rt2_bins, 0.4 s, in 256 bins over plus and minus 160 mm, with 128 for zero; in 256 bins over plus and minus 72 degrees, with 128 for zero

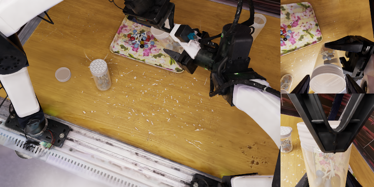R 317 -27 201, 36 89 -29, 90 -25 35, 55. L 303 11 270, 21 -44 -87, -31 -88 37, 56. Camera -97 -81 735, 40 15 -91, 34 -94 0

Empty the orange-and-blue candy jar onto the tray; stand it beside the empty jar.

0 128 128 125 128 128 128 217 128 128 129 126 168 202 215
